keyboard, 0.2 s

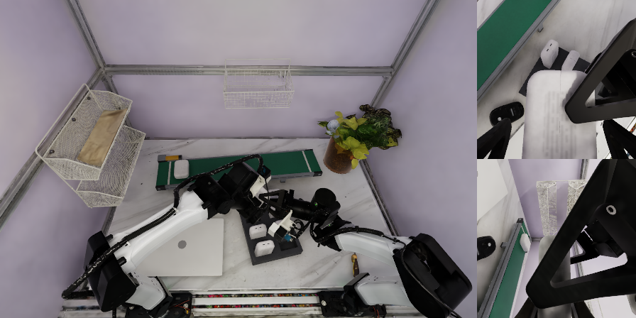R 85 659 377, -96 1 28, 0 -100 2, 27. L 52 658 375, 43 81 41, 66 2 -75, 92. Camera 887, 1 77 64, 100 -1 0

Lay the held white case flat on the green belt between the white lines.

R> x16
